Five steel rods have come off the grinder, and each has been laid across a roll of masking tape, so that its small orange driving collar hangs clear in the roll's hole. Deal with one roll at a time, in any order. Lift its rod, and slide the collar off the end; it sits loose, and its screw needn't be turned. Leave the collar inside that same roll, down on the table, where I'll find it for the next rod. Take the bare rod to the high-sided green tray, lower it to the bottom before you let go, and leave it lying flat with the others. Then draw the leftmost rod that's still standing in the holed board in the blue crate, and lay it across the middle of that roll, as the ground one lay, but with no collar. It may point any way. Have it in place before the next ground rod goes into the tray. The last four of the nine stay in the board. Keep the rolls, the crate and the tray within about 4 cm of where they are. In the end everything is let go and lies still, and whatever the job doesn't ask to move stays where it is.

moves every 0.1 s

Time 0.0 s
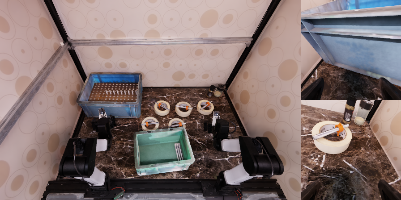C550 R606704377529546584595475481090 L421695380463533587593516534091

R500498506498503504460 L500486496498502499460
R499497513497506508460 L499471493497505497460
R499493520496509512460 L498457490496506496460
R499490523496511514474 L498450493495507496467
R498496520494512515484 L501459493491509495476
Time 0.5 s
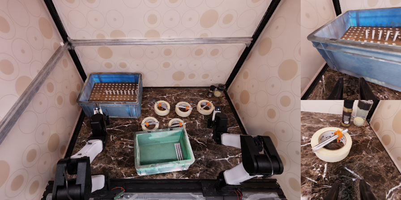C550 R606701383529550581596484475028 L420679378468532589595512530024

R499502515492513515500 L503471492486510495492
R498504514491513516500 L503476498484510495500
R498502514491513516500 L504475505485510495500
R498500515492513515500 L505473509486510495500
R497500514491513515500 L504483519486509495500
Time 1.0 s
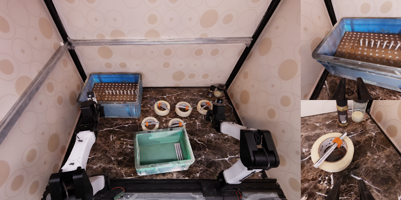C550 R605699391529562573593499463026 L420662381478543588598509520020

R497501514491513515500 L503493527485509495500
R496501513491513515500 L503499532486508495500
R495501512491512515500 L502503535487507495500
R494502512491512515500 L501503537490506496500
R493502512491512515500 L500503538491506497500
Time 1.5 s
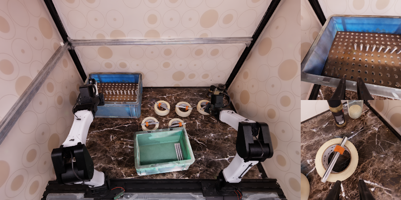C550 R604697399528572563586510450026 L420660397488556582599505511020

R493502513491512516500 L500508538492506497500
R493503512491512516500 L499511538492505497500
R493503511491512516500 L499512538493505497500
R494505510491512515500 L498518536493505498500
R494506509491512515500 L498523533494505498500
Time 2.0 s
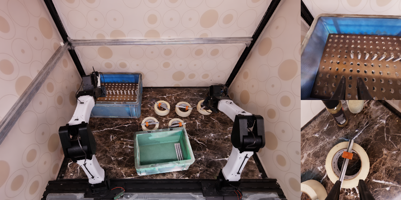C550 R601697406521581554576521439026 L420666414495563577600503505020

R494507508491512514500 L498525529494505498500
R497507504492510511500 L498518520495504499500
R499507501493509510500 L498516516497503499500
R500507499493508508500 L498513512498503499500
R501506501494507508500 L498512513499503499500
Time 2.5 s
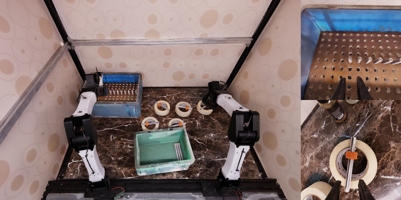C550 R600698409516587547567525430026 L420674421499568573600501501020

R501505502495506507500 L497512513
R501505501496505506500 L497510511
R501504500496505504500 L497507511500502500500
R501504501497505504500 L496504512
R501503502497504503500 L496503512
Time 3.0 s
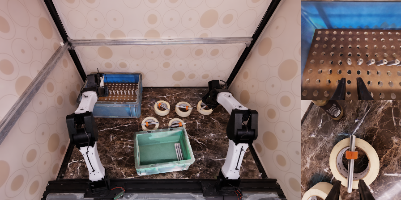C550 R599699410513589543562527426026 L420679423500570571600500499020

R501503502497504503500 L496505510
R501503502497504503500 L496504510501502500500
R502503501498503503500 L496501509
R503502500498503502500 L497498508
R503502500 L497498506
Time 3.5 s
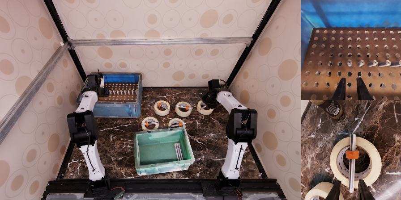C550 R599699410511590542560527425026 L420681425501571571600500498020

R503502501 L497497506
R503501501 L497497506
R502501501 L497498505
R502501500 L497499504
L498500502
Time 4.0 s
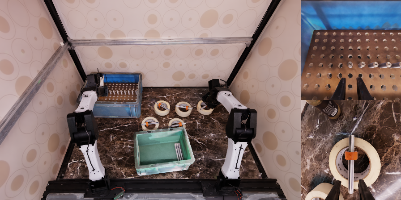C550 R599700410511591540558527423026 L419681425501570571600500498020

L499500502
hold
L501498501
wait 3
R501509502
R502516504
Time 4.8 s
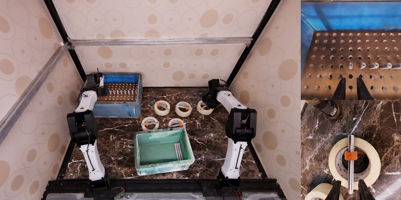C550 R599700410511591540558527423026 L419681426502570572600500497020

R502521505500501500500
R502518503
R501517502
R500515501
R500516501
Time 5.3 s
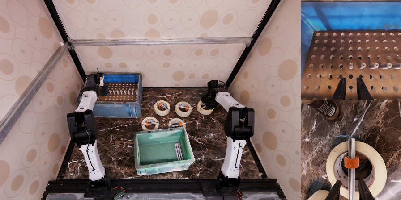C550 R600704413511591540557527423026 L419681426502570572600500497020

R500518500
R499518499
R499517499
R499516499
R500513499
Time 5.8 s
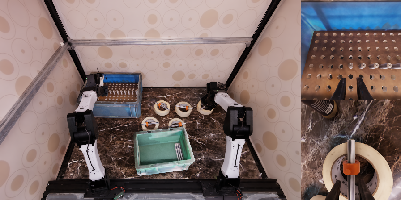C550 R600708414511591540557527423026 L419681426502570572600500497020

R499511498
R499509497
R499508496
R499508496
R499508496
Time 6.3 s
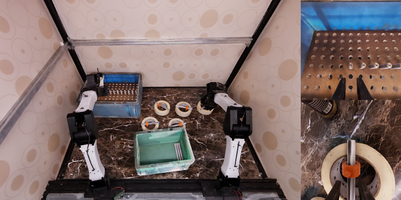C550 R600710414511591540557527423026 L419681426502570572600500497020

R499507497
R499504499
R499502500
hold
hold
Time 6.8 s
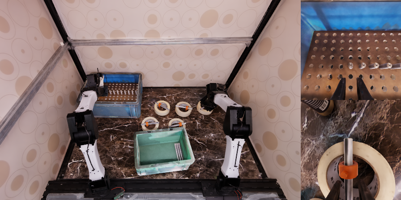C550 R600711413511591540557527422026 L419681426502570572600500497020

hold
R501500499500500499473
R501500499500500499473
R501500498500500499489
R501500498499500500489
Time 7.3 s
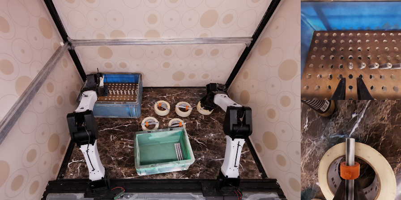C550 R600711414512591541557527423011 L419681426502570572600500497020

R501500498499500500489
R500493495498500501490
R498485493496500502490
R494481490494500505490
R489476487492499508490
R482476487492499513490
R477478488491500517490
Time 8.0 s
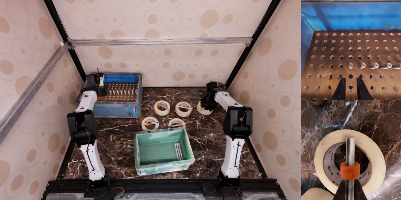C550 R598709409508595532556522420011 L419681426502570572600500497020

R477482489490500520490
R478487489488500521490
R481490489487501522490
R483489488486501522490
R482485488488501520490
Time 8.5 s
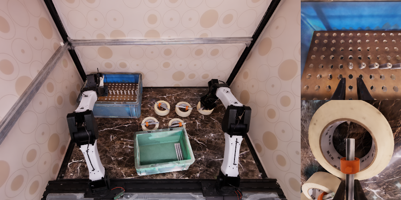C550 R592707406486598515550521416011 L419681426502570572600500497020

R480481488490500519490
R482479489494500514490
R485479492497500510490
R488473494500500505490
R489464497503500501490
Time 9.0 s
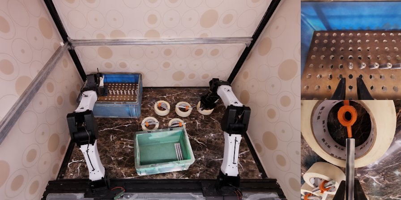C550 R589704403476597508547519414011 L419681426502570572600500497020

R489460498507492500490
R487459496510484500490
R483458492511477500490
R481455488512473500490
R478457484512471500490
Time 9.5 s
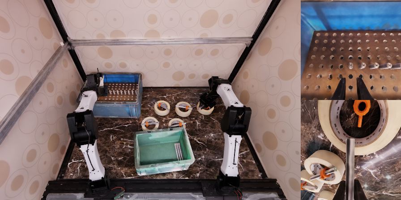C550 R585698401476597509562522425011 L419681426502570572600500497020

R476460480511470501490
R475463478510469501490
R474464478511469501490
R472464477511469501490
R470464476511469501490
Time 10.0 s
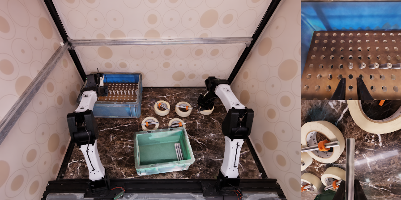C550 R578692392475597505584524452011 L419681426502570572600500497020

R470463476511469502490
R470465474511470502490
R471466472510470502490
R470467471510470502490
R470467472511470502490
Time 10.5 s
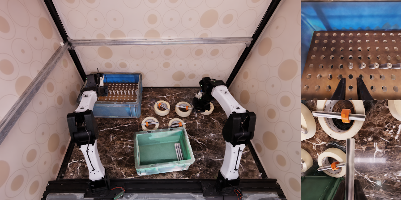C550 R569687383475597503595525482011 L419681426502570572600500497020

R470469471510470502490
R471470470510470502490
R471470470510470502490
R472471469510470502490
R473471469510470502490
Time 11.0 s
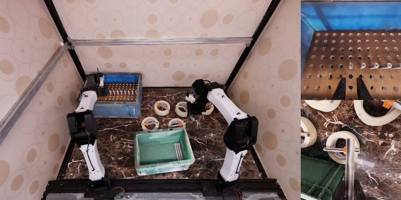C550 R558682373475597501595525518011 L419681426502570572600500497020

R473472468510471502490
R473473467509471502490
R473474467509471503490
R474475467509471503490
R475476466509471503490
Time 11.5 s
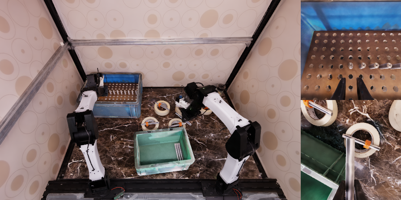C550 R547678361475597500581521554011 L419681426502570572600500497020

R475477466509471502490
R475478466509471503490
R475479466508471503490
R476481466508471503490
R477482466508471503490
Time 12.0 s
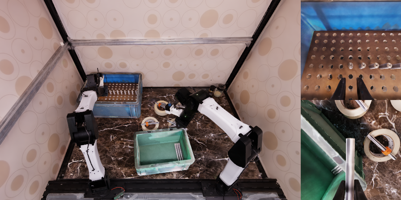C550 R538675350477597498560516578011 L419681426502570572600500497020

R477484466508471502490
R477485467508472503490
R477487467508472503490
R478490467507472503490
R478490471507474503490
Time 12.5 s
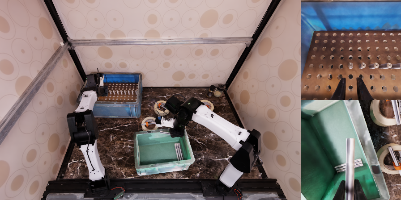C550 R528676337481598496526509596011 L419681426502570572600500497020

R480490475507476504490
R483490480506480505490
R489489487505486505490
R491488489504489505490
R491488489504490505490
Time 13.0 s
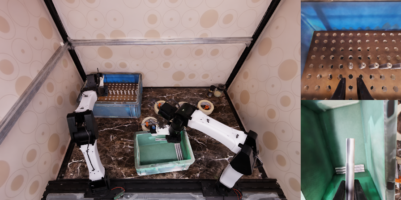C550 R523678331483599497507505600011 L419681426502570572600500497020

R491488487504489505490
R491489487503490505490
R492488488503490505490
R492487489503491505490
R492488489502491505490
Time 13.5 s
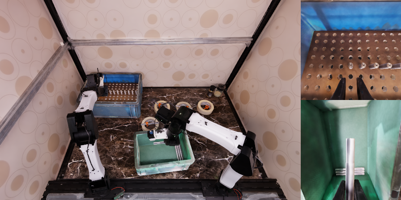C550 R521679328484599497497502600011 L419681426502570572600500497020

R493488490502493505490
R495488493501495505490
R496487494501496505490
R497487495501497505490
R497487495501497505490
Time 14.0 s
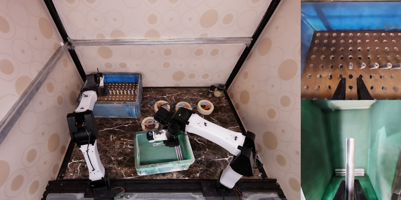C550 R520679327484599498494501600011 L419681426502570572600500497020

R497487495500497506490
R497488495500497505490
R497489495500498505490
R497493496499499503490
R498497498
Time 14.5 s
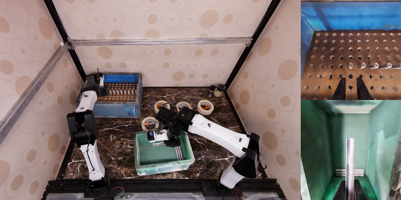C550 R520676326481598498491500600011 L419681426502570572600500497020

R498499499
hold
hold
hold
hold
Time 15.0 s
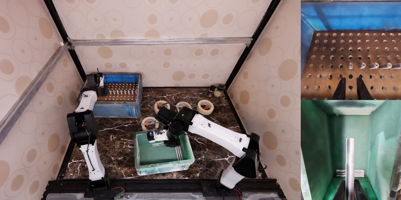C550 R519675326480598497491501600011 L419681426502570572600500497020

hold
hold
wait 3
R495514507505500500490
R491527513510499500490
R490532515512498499490
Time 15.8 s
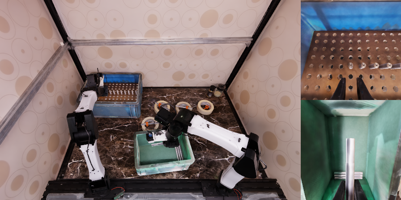C550 R518679327480598500490498599011 L419681426502570572600500497020

R489538519514498499490
R485537524517499501490
R486536523516499501490
R486539523517498500490
R485541525519498500490
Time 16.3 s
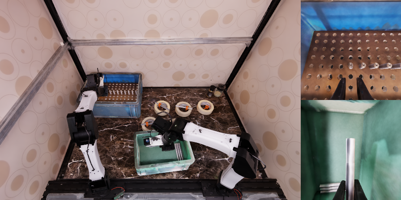C550 R515692331480597514487483598011 L419681426502570572600500497020

R487537523518498500490
R489540521518498500490
R489540521520498501490
R491537519518499502490
R493534516514499501490
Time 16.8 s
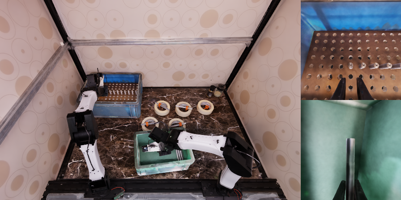C550 R512708335481594528483469593011 L419681426502570572600500497020

R493529515510500502490
R494523512508501502490 L499508506
R497521509506501502490 L499515511
R500515507505501501490 L499515511
R501511505505501500490 L498520514
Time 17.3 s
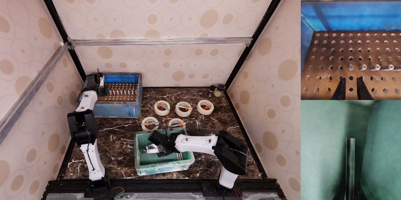C550 R510714337478592532484464592011 L419682427502570572600500497020

R502510505504501500490 L498522515
R503511504504501499490 L498520516
R505512503503501498490 L499516513
R505511503503501498490 L499513511
R505510503503500498490 L499512511
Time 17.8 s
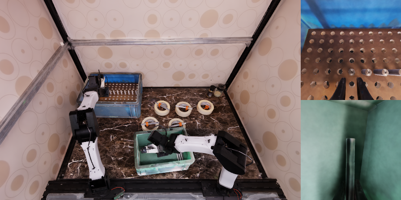C550 R509715337477591533485463592011 L418687430502570571600500497020

R505510503503500498490 L499513512
R506510503503501498490 L500516512
R505509502502501498490 L500517512
R505508501 L500515511
R505508500 L501512510
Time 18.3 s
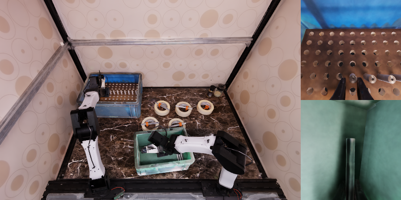C550 R509716338476590535485461591011 L418690432502570571600500497020

R506507500 L501509508
R506507499500500497490 L501508507
R506507499500500497490 L501508507
R506507499500500497490 L501508506
R506507499500500497490 L502508505
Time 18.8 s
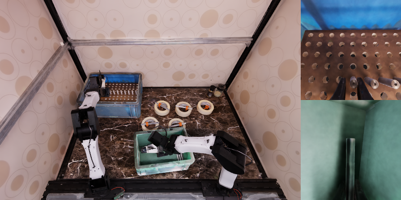C550 R509716338476590536485460590011 L418691433502569572600500497020

R507507498499500496490 L502506503
R507507498499500496490 L501501502
R507507498499500496490
R507506498499500496490 L499498500
R507506498499500496490
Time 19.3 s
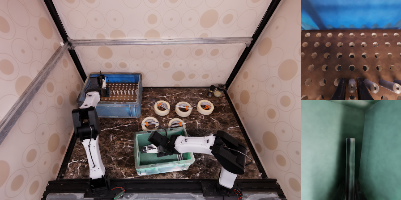C550 R509716339476590537485459590011 L418692434502569572600500497020

R507506498499500497490
R506506498499500497490
R505505498
R505505498499500497490
R505505498
R505505498
R505505498
R505504498
R505504498
R505504498
R505504498
R505504498
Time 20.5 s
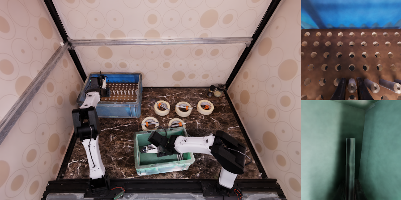C550 R509716339476590537485459590011 L418692434502570572600500497020

R505504497
R505503497
R505503497
R505503497498500498514 L500498500500499500481
R505503497498500498509 L500498500500499500481
R505503497498500498507 L499498500500499500490
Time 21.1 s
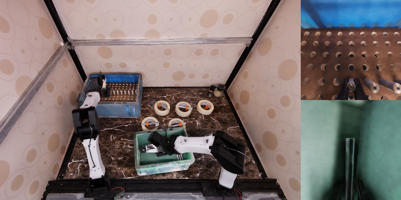C550 R509716340476589539485457589020 L418693434502570572600500498011

R506505494496500498500 L499498500500499500490
R505505494496500498500 L499498500500500500490
R505505494496500498500 L500498500
R505505493496500498500 L500498500
R505491494496500498500 L500493499
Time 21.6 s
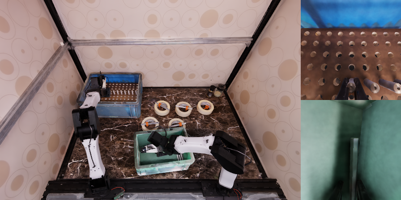C550 R509716340477589539485457589019 L418693434502570572600500498011

R505477494496500498500 L500488498
R505455488493501499500 L501476498499500500490
R501433484490502502500 L501464497
R495413483490503509500 L501452497
R484420490494504515500 L500462497
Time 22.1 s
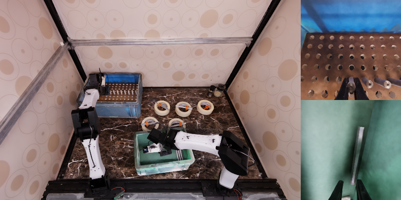C550 R515706335490595529480469593020 L418686434502571570600499498011

R485418487494505519500 L501458496
R490425490493506523500 L501454495500500500490
R491419496492508530500 L501443495
R486429500496507530500 L501457495
R486429517497509533500 L503467479495502495490
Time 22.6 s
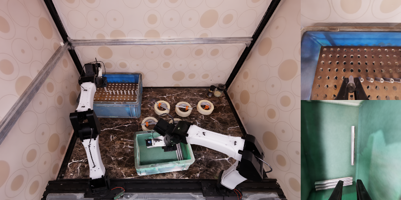C550 R518689332481596521490477597020 L418667433501569573600500499011

R485432529496509535500 L506479461488504491490
R486435539496509536500 L517475458488505487490
R486434544499508536500 L526464464494505485490
R482435541502504536500 L536460469497505484490
R477440529505500531500 L531465477500505487490
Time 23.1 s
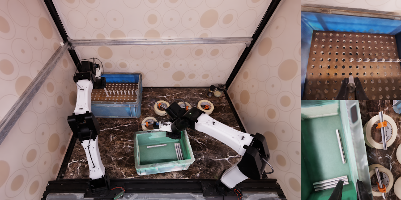C550 R523682344464593512509490599019 L423663422512578562599487497011

R477441536507501531500 L535464483502505486490
R480440547509503531500 L541464485502505485490
R480444545510503528500 L534469489503504488490
R481446543509502527500 L538466488504504487490
R479450529509499524500 L528471490504504490490
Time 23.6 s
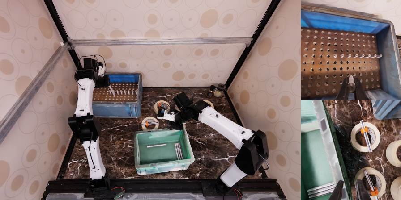C550 R523678355452587513518496598019 L434656418522576561597475495011

R482447536509500526500 L533470489503504488490
R487445545509502528500 L540470489502504486490
R488442553509503530500 L547467488502505484490
R486445543510501527500 L540467490503505487490
R485444541510501527500 L540467489503504486490
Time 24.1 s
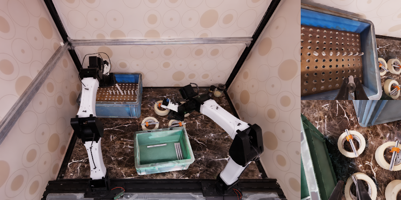C550 R526676368440579514526503597019 L446651416533574559593464493011

R487442543509501527500 L541466489503504485490
R488440551509503529500 L546467489503504484490
R490443543510502526500 L539470490503505486490
R490445541509502526500 L542473492503505486490
R489444543509502526500 L543476494503505486490
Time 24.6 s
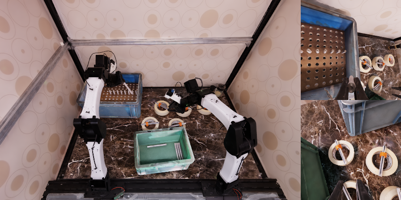C550 R526673382429569515531511594019 L459647413544570556587452492011

R490442552509502528500 L548478496502505485490
R492445542510502525500 L540480496503505487490
R491449541510501524500 L541485498502506487490
R487450542510501524500 L541491500501505487490
R484451550510501526500 L546494501501506486490
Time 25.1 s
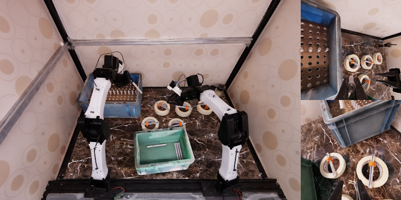C550 R526673397420557518536521591019 L474647413554566553581442491011

R486452540510500522500 L538495501501505488490
R491450526511499518500 L540496501501506488490
R492443514514498515500 L541495503502506487490
R492439509516497513500 L543500504501506487490
R492441508516497512500 L537500503501506489490
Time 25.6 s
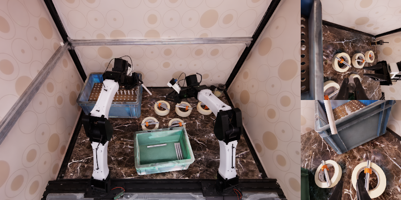C550 R525676403416551519537527589019 L486651413561562549575434491011

R493443507515497511500 L534499503501506489490
R493443507515497511500 L529501505501505490490
R494448506515497510500 L527506505500505491490
R497457504513498507500 L525508504500505492490
R499468502510499505500 L524508504500505493490
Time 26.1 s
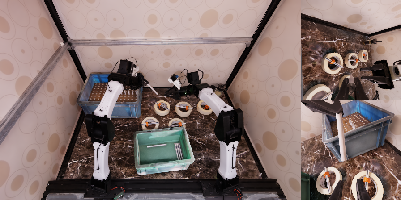C550 R523665405412542521533522592019 L495651413567557547569428489011

R500479502507500503500 L521508504500505493490
R500491502503500501500 L519507505500504494490
R500502502 L518507504500504494490
R501506501 L518508504499505494490
R501509501 L518509503499505495490
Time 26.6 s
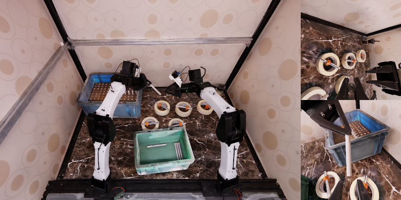C550 R523659405411538523532518593019 L499653414570555546566426489011

R501509500 L515508503499505495490
R501509500 L513505503500504496490
R500509500 L511502502501504496490
R500508501 L510501502501504496490
R500508501 L510502502501504497490
